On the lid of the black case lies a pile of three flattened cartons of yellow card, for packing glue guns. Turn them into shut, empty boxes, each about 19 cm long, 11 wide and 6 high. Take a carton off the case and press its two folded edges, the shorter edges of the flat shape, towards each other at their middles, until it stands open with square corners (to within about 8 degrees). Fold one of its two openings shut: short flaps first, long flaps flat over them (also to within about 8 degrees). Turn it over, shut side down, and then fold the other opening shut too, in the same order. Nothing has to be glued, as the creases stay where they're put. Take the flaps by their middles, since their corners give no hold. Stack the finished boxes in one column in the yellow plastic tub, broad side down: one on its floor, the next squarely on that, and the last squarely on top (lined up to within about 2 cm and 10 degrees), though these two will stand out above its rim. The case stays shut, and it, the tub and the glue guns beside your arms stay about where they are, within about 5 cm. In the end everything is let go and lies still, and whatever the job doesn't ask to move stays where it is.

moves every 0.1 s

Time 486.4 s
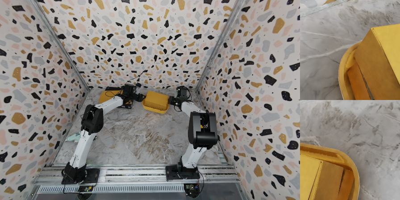C551 R548672390483569570596527497051 L488679405562556554575475439052

R514514492495506496500 L482491515504492502500
R509509496497504497500 L489497510503494501500
R505504499499502498500 L497502505501497501500
R502501501 L502503501
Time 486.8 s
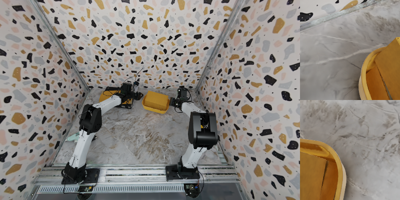C551 R552676388489573568597523491051 L482676409557556560580479444052

L504500501
L504500500
L504500500
L503500501
